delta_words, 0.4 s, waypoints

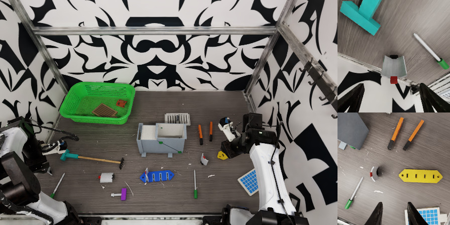R 248 709 371, -18 91 38, 90 0 43, 32. L -541 790 333, -15 99 -7, 51 2 -86, 78. Camera 884, 1 79 62, 100 -1 0

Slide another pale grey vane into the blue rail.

R right 0 close 1 L right 1 down 26 near 3 tipnear 1 tipright 1 close 1
